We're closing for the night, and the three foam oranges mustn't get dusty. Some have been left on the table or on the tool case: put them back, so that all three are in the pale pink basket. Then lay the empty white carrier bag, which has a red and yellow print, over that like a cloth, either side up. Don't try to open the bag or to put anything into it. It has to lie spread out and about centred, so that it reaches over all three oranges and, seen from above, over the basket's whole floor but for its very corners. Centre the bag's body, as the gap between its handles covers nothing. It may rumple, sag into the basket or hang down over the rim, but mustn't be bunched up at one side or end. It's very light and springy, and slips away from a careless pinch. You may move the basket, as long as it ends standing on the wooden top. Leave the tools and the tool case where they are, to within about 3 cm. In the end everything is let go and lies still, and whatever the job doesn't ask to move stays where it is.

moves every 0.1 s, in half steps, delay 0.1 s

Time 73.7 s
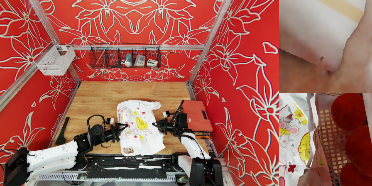C549 R519688339409526532525596490013 L478681329585528545520405522070

hold
hold
hold
hold
hold
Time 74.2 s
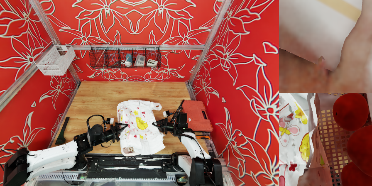C549 R519688339409526531524597491013 L478681329585528545519404522070

hold
hold
hold
hold
hold
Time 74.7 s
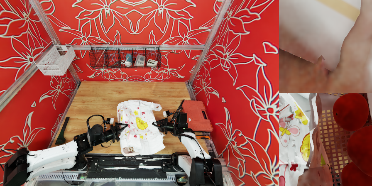C549 R519688339409526531524597491013 L478681329585528545519404522070

hold
hold
hold
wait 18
L500500500500502500518
L500500500500502500518
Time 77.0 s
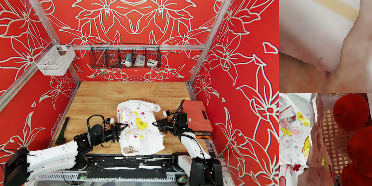C549 R519688339409526532525597491013 L478681329585528545519404522070

L500500500500502500517
R496494494500496504490 L500504498
R493494492500494506490 L500506498
R493494492500494506490 L500506498
R493494492500494506490 L470504498497502512500
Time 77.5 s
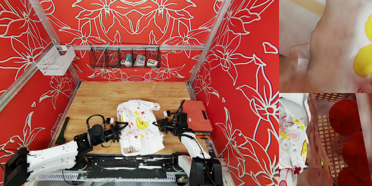C549 R520689340410528534527596491013 L478680329585526545518404522087

R493494490500494504490 L440504497496500520500
R495496492 L438504497496500520500
R498498494 L431518487490504529500
R498498496 L425540484485506537500
L435546483485506535500
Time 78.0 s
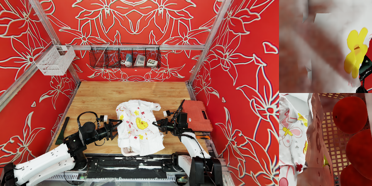C549 R520688340409526532525597492013 L466675331582531549524405521087

L435530487484508531500
L438518497484510527500
L450514500486510521500
L458502505489514515500
L465494509489518511500
